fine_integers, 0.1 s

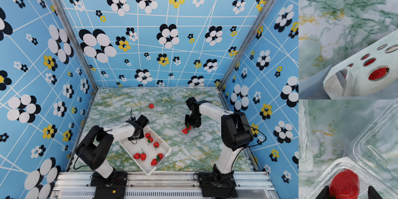R 326 -213 46, 1 0 -100, -23 -97 0, 48. L 258 172 27, 27 9 -96, 22 -98 -3, 39. Camera -117 71 885, 63 1 -77, 0 -100 -1
32563,-21251,4559,-31162,3660,-85,4774,25822,17224,2676,-30312,-3242,-4353,3926

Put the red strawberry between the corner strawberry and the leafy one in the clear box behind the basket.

32353,-21261,4237,-31196,3799,74,4683,26031,17099,2674,-30397,-3258,-4347,3290
